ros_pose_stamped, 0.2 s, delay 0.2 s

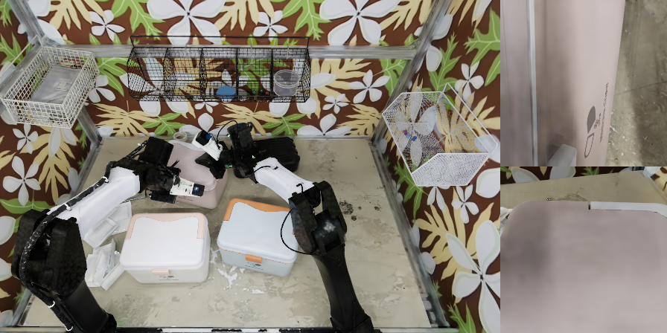R 481 104 167, 24 89 -39, 97 -25 3, 0. L 404 166 123, 39 -19 -90, -89 19 -42, 0. Camera -106 -59 876, 63 0 -78, 0 -100 0
right_pose: {position: {x: 0.4813, y: 0.1036, z: 0.1674}, orientation: {x: -0.653, y: -0.517, z: -0.444, w: 0.331}}
right_gripper: {position: 0.0000}
left_pose: {position: {x: 0.4045, y: 0.1660, z: 0.1230}, orientation: {x: -0.606, y: 0.764, z: -0.198, w: 0.097}}
left_gripper: {position: 0.0000}

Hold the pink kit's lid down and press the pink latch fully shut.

right_pose: {position: {x: 0.4787, y: 0.1034, z: 0.1558}, orientation: {x: -0.664, y: -0.518, z: -0.422, w: 0.337}}
left_pose: {position: {x: 0.3910, y: 0.1698, z: 0.1310}, orientation: {x: -0.607, y: 0.764, z: -0.197, w: 0.098}}
